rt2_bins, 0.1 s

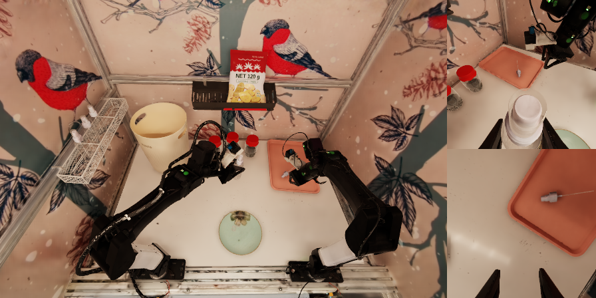R 326 -254 177, 28 12 -95, 50 -87 3, 40. L 296 9 306, 42 -81 -41, -89 -46 -1, 36. Camera -153 78 916, 66 -1 -75, 1 -100 3

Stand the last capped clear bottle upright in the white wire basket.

0 128 128 128 128 128 128 146 124 141 136 129 129 142 216
